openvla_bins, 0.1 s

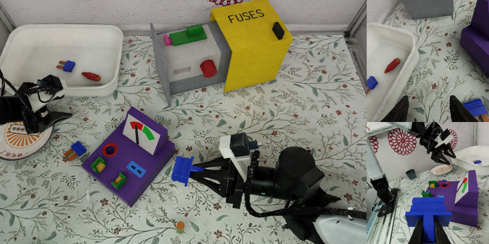R 30 101 568, -98 -11 18, 20 -68 70, 12. L -300 -39 700, 56 -10 82, 44 88 -19, 51. Camera 708, 0 -49 -87

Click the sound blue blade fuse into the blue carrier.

128 128 128 128 128 128 0 126 139 130 126 131 120 134
